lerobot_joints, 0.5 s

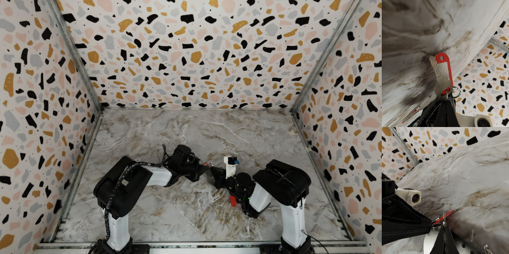R joints 36 119 23 83 -2 29, 332 -51 41, 76 61 -23, 46 -75 -47, 2. L joints -35 108 48 22 26 -104, 333 -17 52, 34 -77 -54, 67 -21 71, 2. Camera -115 75 875, 64 -2 -77, -1 -100 2
{"right_j1.pos": 36.2, "right_j2.pos": 119.3, "right_j3.pos": 23.0, "right_j4.pos": 83.1, "right_j5.pos": -2.2, "right_j6.pos": 28.6, "right_grip.pos": 2, "left_j1.pos": -35.5, "left_j2.pos": 107.6, "left_j3.pos": 48.4, "left_j4.pos": 22.1, "left_j5.pos": 26.1, "left_j6.pos": -103.5, "left_grip.pos": 2}

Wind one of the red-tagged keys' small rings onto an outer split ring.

{"right_j1.pos": 36.2, "right_j2.pos": 119.3, "right_j3.pos": 23.0, "right_j4.pos": 83.1, "right_j5.pos": -2.2, "right_j6.pos": 28.6, "right_grip.pos": 0, "left_j1.pos": -35.5, "left_j2.pos": 107.7, "left_j3.pos": 48.8, "left_j4.pos": 22.1, "left_j5.pos": 26.1, "left_j6.pos": -103.5, "left_grip.pos": 0}
